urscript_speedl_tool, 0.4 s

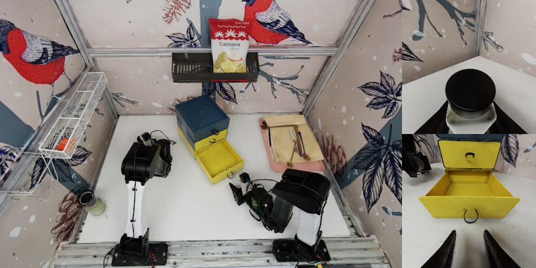R 163 843 409, -46 34 82, 87 -1 49, 49. L -295 828 617, -76 15 63, 64 1 77, 47. Camera 883, 0 77 64, 100 -1 0

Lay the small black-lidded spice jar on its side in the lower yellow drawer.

speedl(in_tool([0.000, 0.000, 0.000, 0.00, 0.00, 0.00]), a=5) # right
rq_move(124) # right
speedl(in_tool([0.090, -0.008, -0.061, -0.15, -0.11, 0.22]), a=5) # left
rq_move(248) # left
